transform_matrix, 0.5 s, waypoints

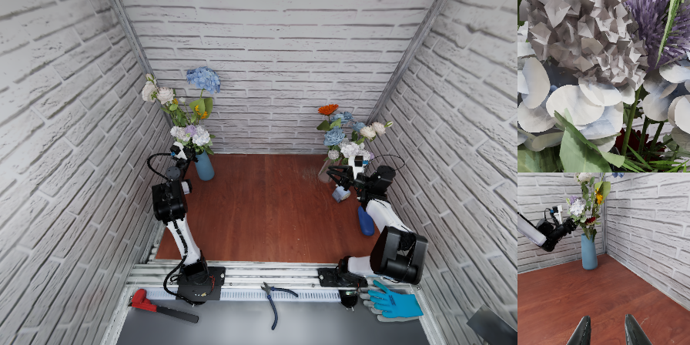R 353 -243 310, 46 89 0, 89 -46 -2, 22. L 526 389 310, 81 -33 49, -33 -94 -8, 5. Camera -131 64 894, 63 0 -78, 1 -100 1
right matrix: 0.017 0.886 0.463 0.353 -0.005 -0.463 0.886 -0.243 1.000 -0.017 -0.003 0.310; gripper: 0.022
left matrix: -0.490 -0.332 0.806 0.526 0.098 -0.940 -0.327 0.389 0.866 -0.081 0.493 0.310; gripper: 0.005

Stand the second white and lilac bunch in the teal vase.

right matrix: 0.016 0.886 0.464 0.353 -0.005 -0.464 0.886 -0.243 1.000 -0.017 -0.003 0.310
left matrix: -0.450 -0.330 0.830 0.529 0.114 -0.943 -0.313 0.391 0.886 -0.046 0.462 0.337; gripper: 0.000
